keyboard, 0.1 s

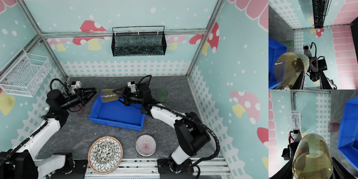R -110 614 460, -94 13 30, 14 99 -1, 63. L -232 566 452, 83 1 56, 6 -99 -8, 24. Camera 880, -1 77 63, 100 1 0

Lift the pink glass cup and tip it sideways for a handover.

R> d5 f1 e1 l3 x6 L> a7 f6 w1 q1 j3 x1
